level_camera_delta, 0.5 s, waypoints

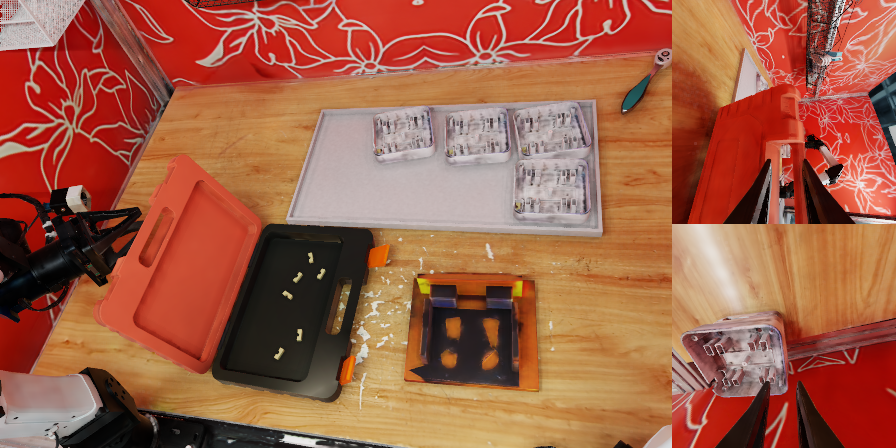R 399 597 292, 0 100 0, 44 0 90, 28. L -423 510 434, 83 13 54, 19 -98 -5, 32. Camera 705, -21 79 58, 97 26 0

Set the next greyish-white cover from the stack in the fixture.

R498506502499500500501 L500500499500501500499
